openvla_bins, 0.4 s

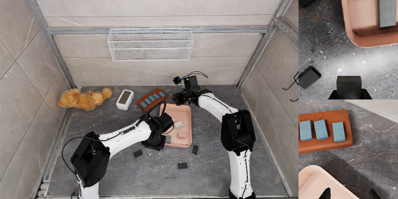R 163 -11 1028, -33 3 94, 87 -37 32, 43. L 25 227 854, 5 53 85, 96 19 -18, 23. Camera 885, -1 -65 -76

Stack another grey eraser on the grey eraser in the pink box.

155 150 111 119 141 137 124 148 113 139 127 122 123 28
